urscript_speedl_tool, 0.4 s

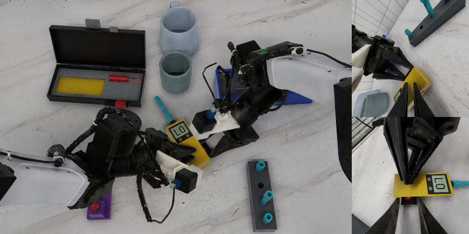R 63 677 297, -60 73 -34, -47 2 88, 35. L 17 660 270, 82 49 29, -16 69 -70, 9. Camera 703, -1 88 47, 100 1 0

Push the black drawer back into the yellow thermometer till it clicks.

speedl(in_tool([0.003, -0.003, -0.008, 0.02, 0.02, 0.00]), a=5) # right
rq_move(128) # right
speedl(in_tool([0.002, -0.004, -0.003, 0.01, 0.00, 0.00]), a=5) # left
rq_move(231) # left
